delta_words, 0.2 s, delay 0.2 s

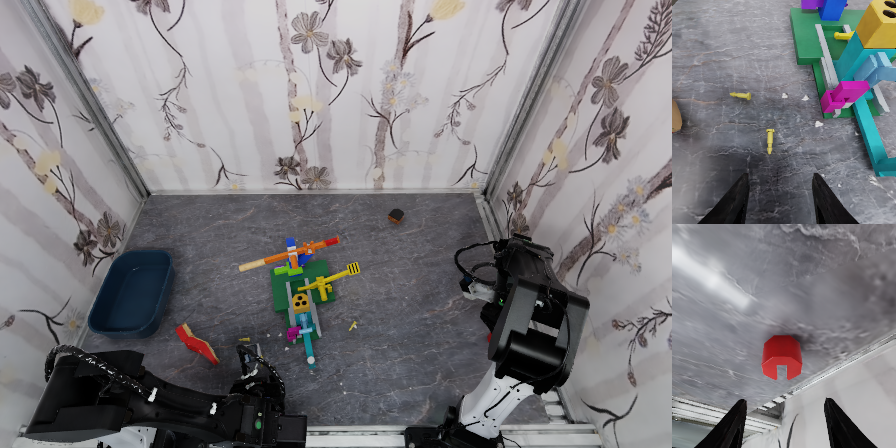R 395 830 370, 18 96 -19, 75 -1 66, 54. L -167 848 264, -6 62 78, 99 -7 14, 43. Camera 903, 0 77 64, 100 0 0

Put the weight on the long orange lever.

R right 0 open 1 L left 13 up 5 away 4 tipaway 2 tipleft 4 open 1
